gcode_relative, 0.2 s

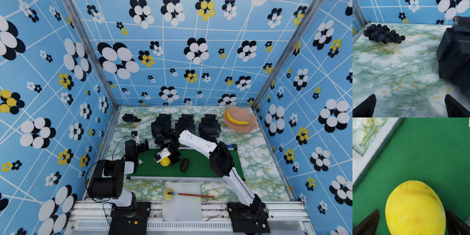R 261 122 56, -25 30 -92, 81 59 -3, 91. L 380 313 74, 90 2 -44, 4 -100 2, 93. Camera -105 70 923, 62 0 -78, 1 -100 0

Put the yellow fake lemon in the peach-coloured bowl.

T1 G91 G1 X0.5 Y0.3 Z-0.2 A-0.2 B-0.1 C0.2 S92.1
